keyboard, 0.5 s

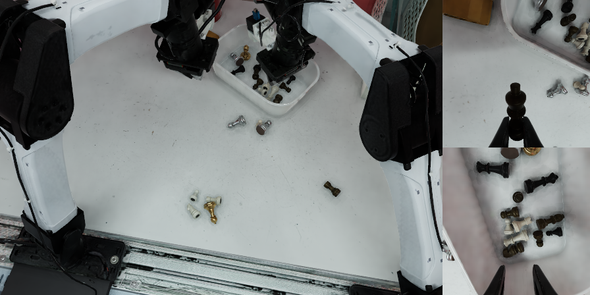R 125 637 531, -5 99 16, 83 -5 56, 29. L -48 593 505, 12 98 17, 95 -6 -32, 17. Camera 717, 0 87 49, 100 -1 0

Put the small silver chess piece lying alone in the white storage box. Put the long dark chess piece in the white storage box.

R> d47 r26 s43 k3 e10 j1 z2 L> d61 f3 w38 i5 e7 l2 x17
